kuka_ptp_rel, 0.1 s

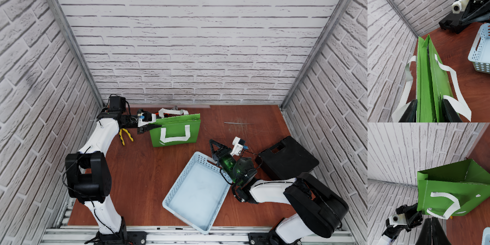R joints 38 90 25 68 6 82, 344 -64 197, 85 52 5, 12 -9 -99, 0. L joints 3 105 87 -38 67 86, 426 172 234, 26 -91 -33, -86 -7 -50, 30. Camera -103 59 886, 63 0 -78, 1 -100 1

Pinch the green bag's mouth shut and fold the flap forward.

L: PTP_REL {A1 0.18, A2 -0.36, A3 -0.54, A4 0.69, A5 -0.02, A6 -0.40}
L: GRIP(43.2)
